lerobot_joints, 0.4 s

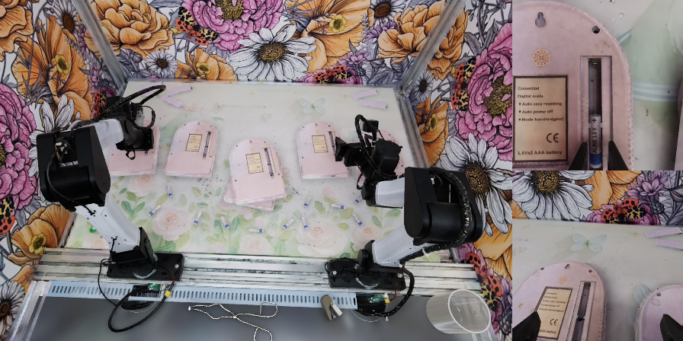R joints -4 90 21 50 -14 -1, 388 -288 115, 94 19 -30, 18 -98 -5, 93. L joints 14 101 58 -20 5 7, 391 387 54, 46 4 -89, 9 -100 1, 16. Camera -167 -12 842, 51 2 -86, 4 -100 0
{"right_j1.pos": -4.0, "right_j2.pos": 89.6, "right_j3.pos": 20.7, "right_j4.pos": 50.4, "right_j5.pos": -14.1, "right_j6.pos": -1.2, "right_grip.pos": 100, "left_j1.pos": 13.5, "left_j2.pos": 101.0, "left_j3.pos": 58.1, "left_j4.pos": -19.8, "left_j5.pos": 4.5, "left_j6.pos": 7.5, "left_grip.pos": 18}

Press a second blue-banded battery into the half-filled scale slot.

{"right_j1.pos": -4.0, "right_j2.pos": 89.6, "right_j3.pos": 20.7, "right_j4.pos": 50.4, "right_j5.pos": -14.1, "right_j6.pos": -1.2, "right_grip.pos": 100, "left_j1.pos": 13.8, "left_j2.pos": 96.0, "left_j3.pos": 64.8, "left_j4.pos": -35.3, "left_j5.pos": 5.5, "left_j6.pos": 14.5, "left_grip.pos": 18}
